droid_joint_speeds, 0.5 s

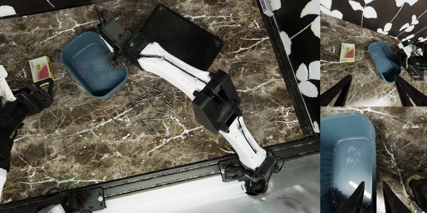R joints 38 142 124 -42 -3 12, 469 77 50, 37 36 -86, 48 -86 -15, 40. L joints 10 70 47 -16 25 -11, 361 295 181, 76 -29 -58, -4 -91 42, 92. Camera 126 -9 747, 19 -5 -98, -20 -98 1

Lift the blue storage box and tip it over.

[0.00, 0.00, -0.02, 0.02, 0.00, 0.00, 0.56, 0.01, -0.25, -0.19, 0.16, 0.14, -0.17, 0.00]
